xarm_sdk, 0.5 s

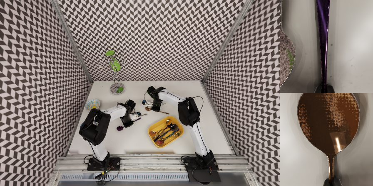R 391 -53 13, 2 0 -100, 96 -27 2, 4. L 266 173 13, 4 0 -100, -87 -49 -4, 4. Camera -120 73 871, 63 0 -78, 0 -100 -1
right.set_servo_cartesian([390.8, -53.0, 13.1, 178.8, -0.1, 74.2])
right.set_gripper_position(34)
left.set_servo_cartesian([266.4, 173.0, 13.3, -178.0, -1.3, -60.7])
left.set_gripper_position(32)

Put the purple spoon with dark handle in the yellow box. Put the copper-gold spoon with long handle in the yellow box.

right.set_servo_cartesian([364.2, -63.1, 89.5, 177.9, 0.2, 83.2])
right.set_gripper_position(0)
left.set_servo_cartesian([266.4, 175.8, 7.3, -178.2, 0.0, -60.2])
left.set_gripper_position(0)
